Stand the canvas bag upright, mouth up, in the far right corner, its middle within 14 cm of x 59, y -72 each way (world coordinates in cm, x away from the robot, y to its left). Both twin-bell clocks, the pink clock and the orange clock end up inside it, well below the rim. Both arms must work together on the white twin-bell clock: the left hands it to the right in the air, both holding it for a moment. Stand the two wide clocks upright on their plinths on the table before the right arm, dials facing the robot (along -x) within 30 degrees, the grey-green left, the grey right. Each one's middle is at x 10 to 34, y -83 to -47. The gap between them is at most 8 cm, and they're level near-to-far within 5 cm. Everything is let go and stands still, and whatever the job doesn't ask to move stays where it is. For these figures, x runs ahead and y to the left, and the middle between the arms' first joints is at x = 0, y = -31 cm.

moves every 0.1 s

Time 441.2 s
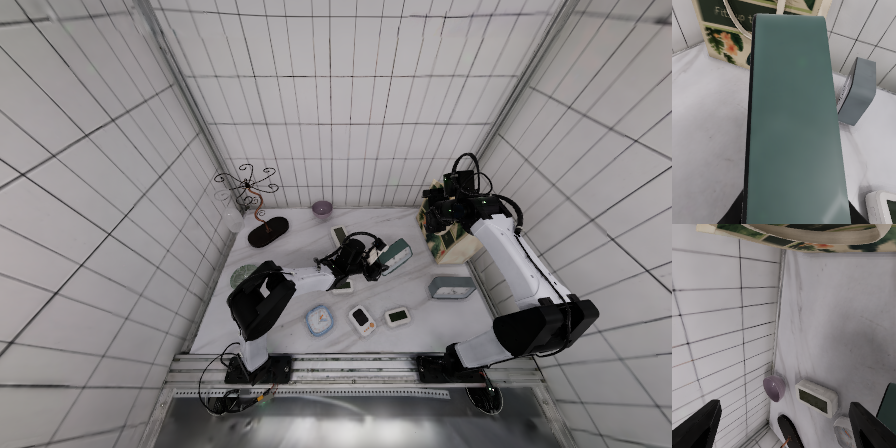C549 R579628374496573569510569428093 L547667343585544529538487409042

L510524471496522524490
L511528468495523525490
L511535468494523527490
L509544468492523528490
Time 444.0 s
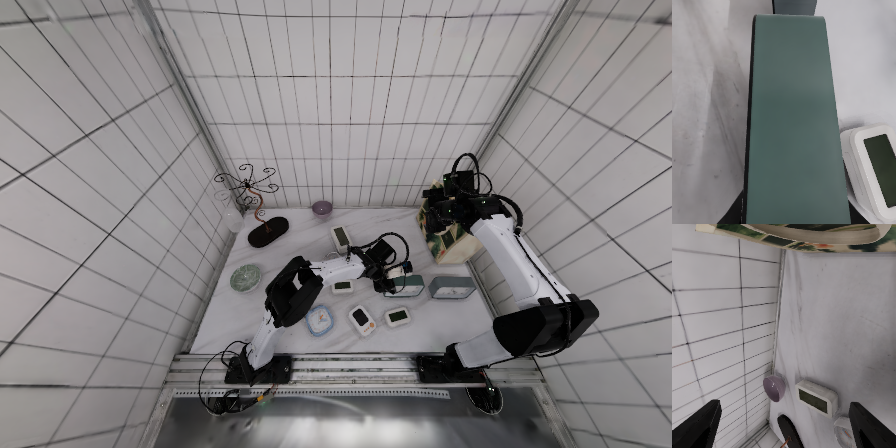C549 R579628374496572569510569428093 L555685328563577493501490401042

L500498499
L500498499
L500498500
L500498500
L501497501
L501497501
L501497501
L501497501
L501497501
L501497501
L501497501
L501497501
L501497501
L501499501
L501501501
L501503501
L501504501
L501504501
L501504500
L500504500500500500531
L500505500500500500531
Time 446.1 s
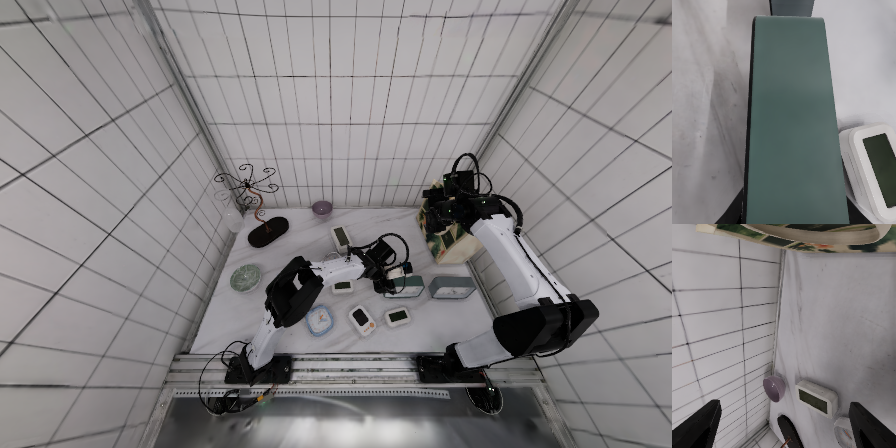C549 R579628374496572569510569428093 L556685328563577493500490400057

L500504500500500500528
L498505500
L496506499
L496506499
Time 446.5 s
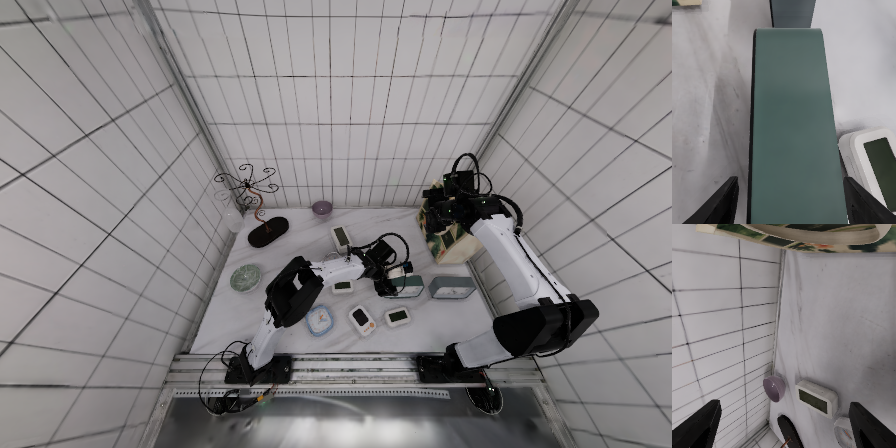C549 R579628374496572569510569428093 L556685328565576493500491400071

L497506499
L488491500
L479477501
L471462502
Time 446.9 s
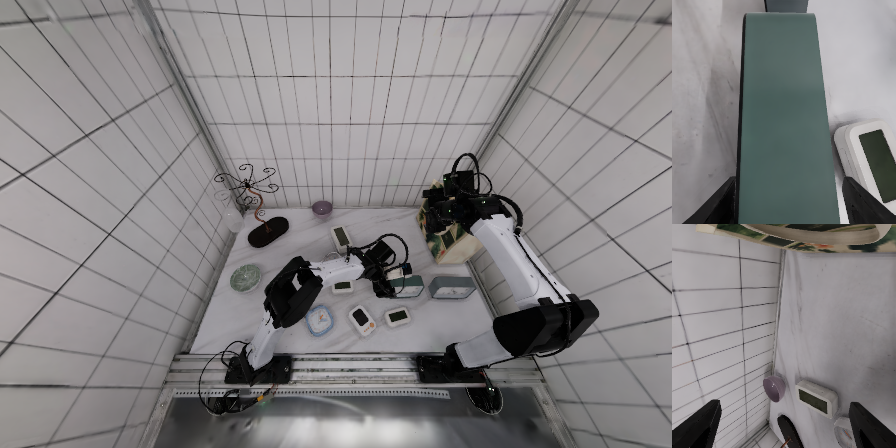C549 R579628374496572569510569428093 L554685327562578491499490401071

L468447505
L465441507
L462443505
L461444502
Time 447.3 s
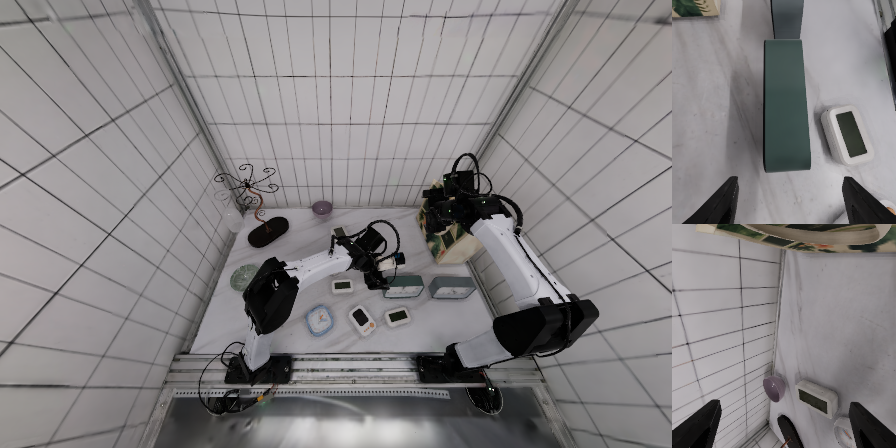C549 R579628374496572569510569428093 L544669328563577493500491400071

L460443501
L471456500
L482471499
L491487497
